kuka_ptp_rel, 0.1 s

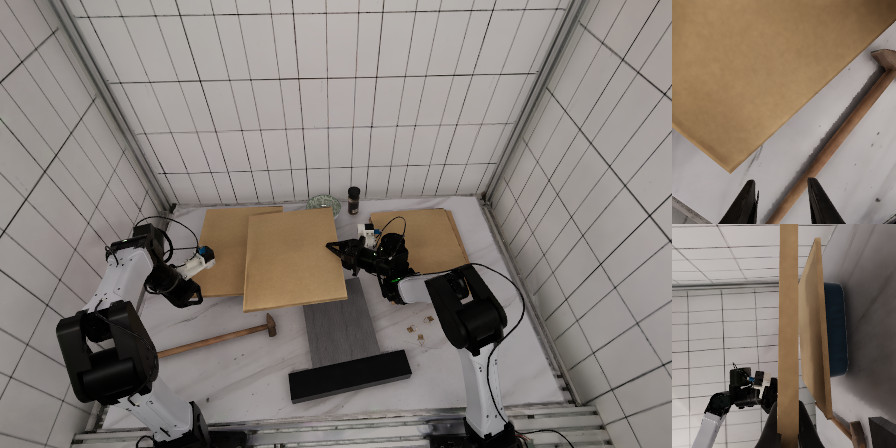R joints 25 126 67 54 -42 90, 455 25 151, 40 91 -6, -6 -4 -100, 10. L joints 19 98 76 -64 14 56, 317 372 120, 15 -21 -97, -61 -79 8, 35. Camera -113 1 919, 65 1 -76, 2 -100 0

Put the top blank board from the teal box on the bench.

R: PTP_REL {A1 -1.32, A2 -1.61, A3 -3.06, A4 0.49, A5 -1.71, A6 -0.41}
R: GRIP(0.0)
L: PTP_REL {A1 -1.63, A2 -0.14, A3 -0.80, A4 -0.01, A5 -0.74, A6 0.85}
L: GRIP(34.1)
